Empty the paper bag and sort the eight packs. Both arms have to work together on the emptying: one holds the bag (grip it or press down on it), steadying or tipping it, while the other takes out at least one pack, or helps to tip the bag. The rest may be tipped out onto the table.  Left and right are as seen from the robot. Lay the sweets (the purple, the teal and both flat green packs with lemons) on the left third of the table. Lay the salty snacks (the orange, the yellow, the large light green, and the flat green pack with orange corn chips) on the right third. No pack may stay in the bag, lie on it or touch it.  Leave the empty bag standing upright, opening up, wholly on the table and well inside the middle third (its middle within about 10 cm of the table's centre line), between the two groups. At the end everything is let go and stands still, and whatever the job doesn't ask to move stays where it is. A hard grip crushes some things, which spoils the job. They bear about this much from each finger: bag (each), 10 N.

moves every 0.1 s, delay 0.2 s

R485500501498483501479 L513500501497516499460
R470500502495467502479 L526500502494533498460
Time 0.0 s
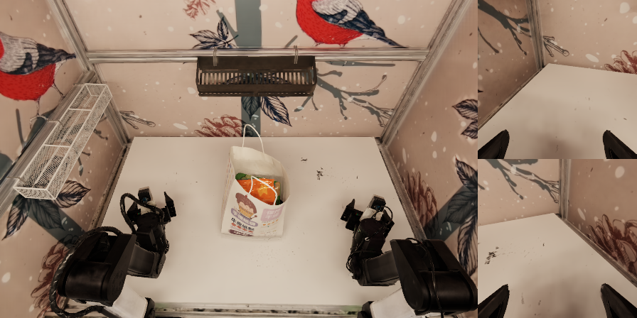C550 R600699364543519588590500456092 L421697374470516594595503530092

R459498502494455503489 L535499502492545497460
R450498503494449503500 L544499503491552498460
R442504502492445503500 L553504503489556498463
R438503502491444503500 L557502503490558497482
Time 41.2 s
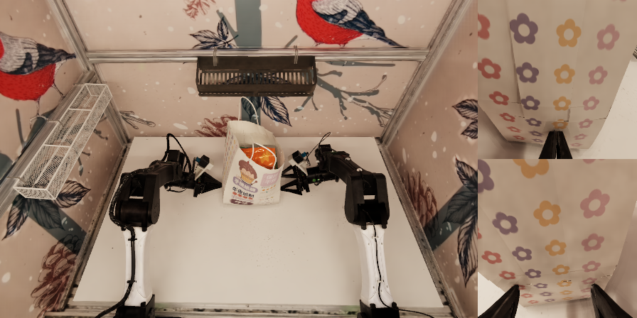C550 R532711397404527498504523597071 L478714395595530499507476403003

R459461479515490509500 L541463478514513490500
R458462484513489509500 L540467481512512490500
R458464485510489509500 L540471482509512490500
R457464484508489509500 L540475481506512490500
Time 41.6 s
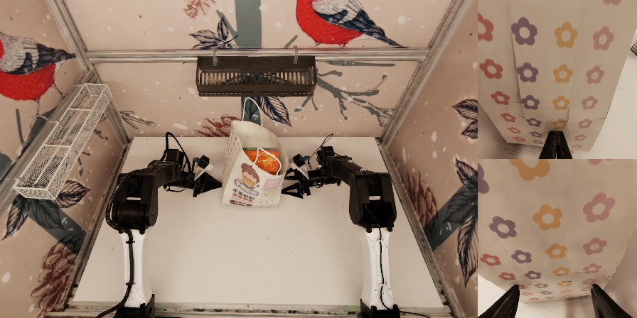C550 R533710394404528501506518598071 L478710394595530500506483402003

R457464484508489510500 L540476480504512490500
R457463483508489510500 L540476479503512490500
R457463483508488510500 L540476479503512490500
R457463483508488510500 L540476478502512491500
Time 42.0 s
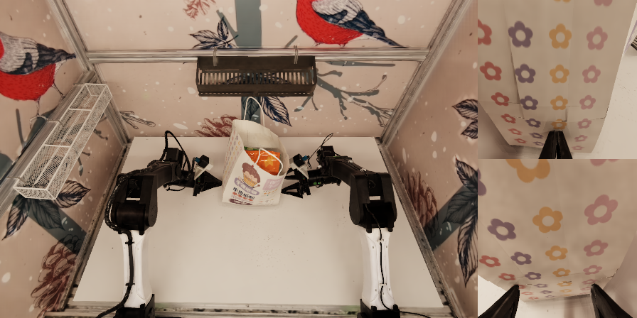C550 R533710394404529501506517598071 L478710395595530502506487401003

R457463483508488510500 L540477478502513491500
R457463483508488510500 L540477478502513491500
R457463483508488510500 L540476478502513491500
R457463483508488510500 L540476479502512491500
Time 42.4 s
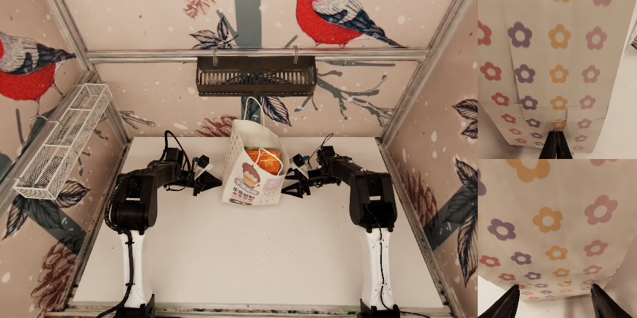C550 R533710394404529501506517598071 L478710395595530502506487401003

R457463483509488510500 L540477479502512490500
R458458482512489510500 L540474477505513491500
R458454480515489511500 L541472476508513491500
R458451478519489511500 L541470474512513491500
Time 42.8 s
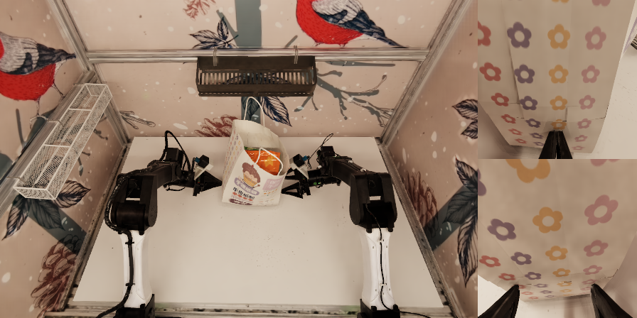C550 R533710394404529501506517598071 L478710395595530502506488401003

R458449479521488511500 L541470474514513491500
R458448481522488511500 L541470476516514491500
R457451483520487511500 L541473478514514491500
R458452481524487512500 L541473477517514492500
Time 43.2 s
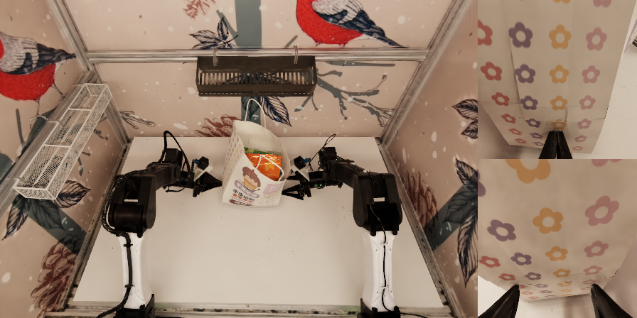C550 R533708392404529504507510599071 L479708393595530503505494400003

R458451479527487512500 L541473475520515492500
R458452478524487512500 L541474475518515492500
R457451482521486512500 L541474479514514492500
R456453484517485512500 L540476480510514492500
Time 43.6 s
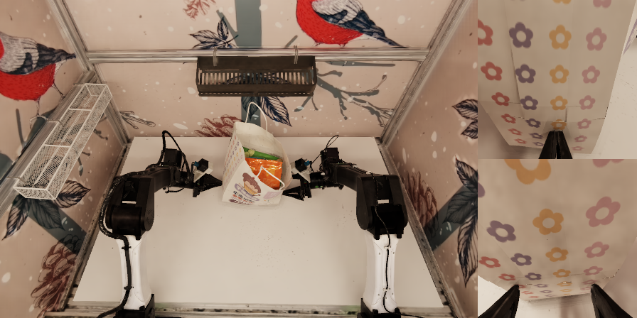C550 R533707391405529509508498600071 L479706392596529505504505400003

R457456482513485511500 L540479478507514492500
R457457480512485511500 L540480476505514492500
R457457480512485511500 L540481476505514492500
R457457480512485511500 L540480476505514492500
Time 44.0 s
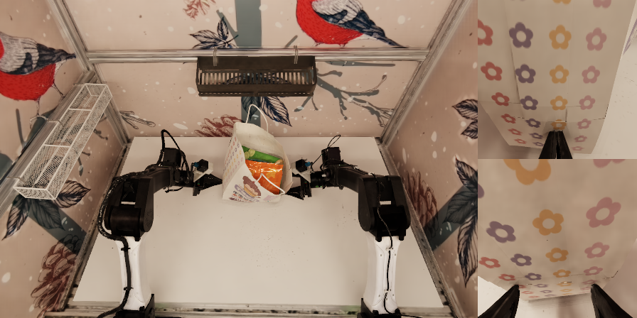C550 R533706392405529511509492599071 L479705393596529507503512401003

R457457479511485511500 L540480475505514492500
R457457479511485511500 L540481475504514492500
R457457479511485511500 L540481475504514492500
R457457479511485511500 L540481475504514492500
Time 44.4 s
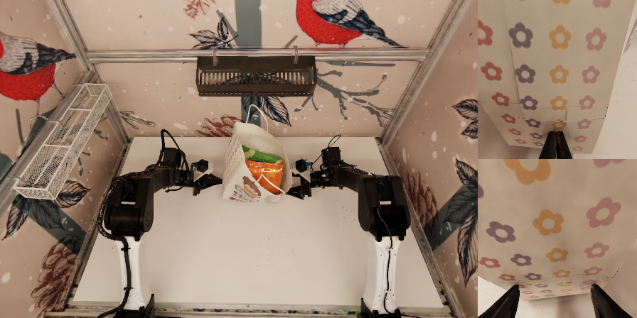C550 R533706392405529511509491599071 L479705393596529507503513401003

R457457479510485511500 L540481475503514492500
R457457478510485511500 L540481475503514492500
R457457478510485511500 L540481475503514492500
R457455478516485511500 L541480475509514492500
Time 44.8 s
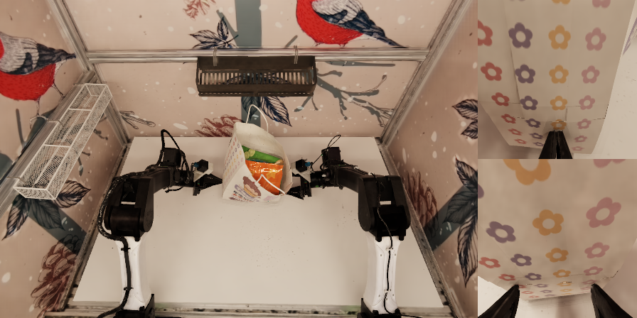C550 R533706392405529511509491599071 L479705393596529507503513401003

R458453478522484511500 L541480475514514493500
R458451477528484511500 L541479474521515493500
R458449479534484511500 L541478476526515493500
R458449479539484512500 L541479477530516493500
R459449479541484512500 L541480478533516494500
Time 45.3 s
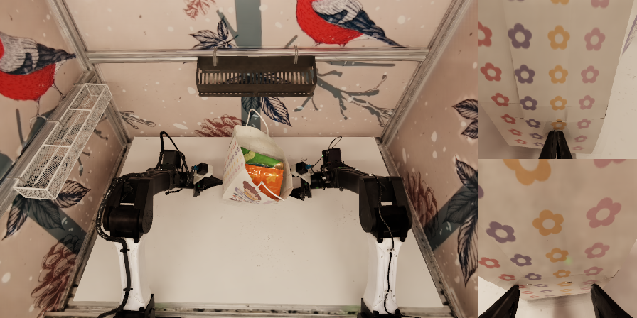C550 R533706391405529513509483598071 L479705392596528509503521402003

R458450480543483512500 L541480479534516494500
R458450479544482511500 L541480479535516494500
R458451479545482511500 L541480480536516494500
R459453478544482510500 L541481479536516495500
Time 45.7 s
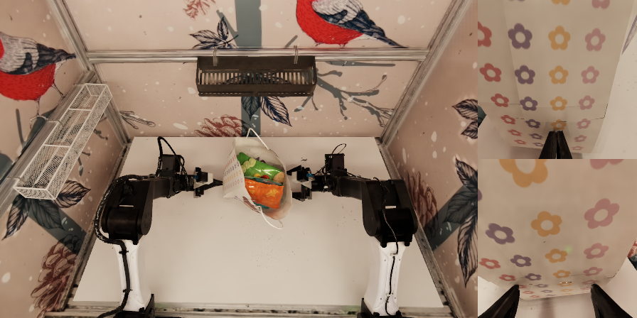C550 R534706390406526521509461592071 L479705392596525513501544410003

R459455477542481510500 L541482479533516495500
R459457476539481509500 L541484479531516496500
R458459475532481508500 L541485479523515496500
R459461474524481507500 L541487477516515496500
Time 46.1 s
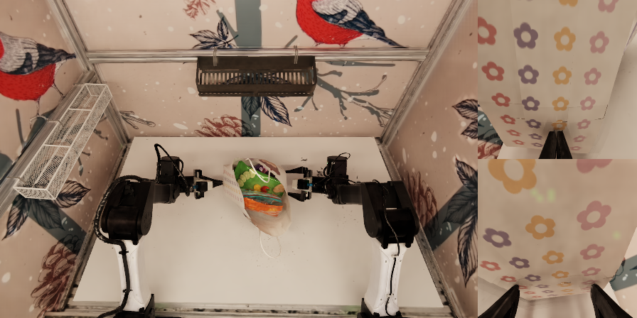C550 R534705390406520527509437577071 L479704392596520517499566425003

R459464472518480507500 L541490476510515496500
R458465471515480506500 L540492475507515496500
R458466470514480506500 L540493475505515497500
R458466470514480506500 L540494474504515497500
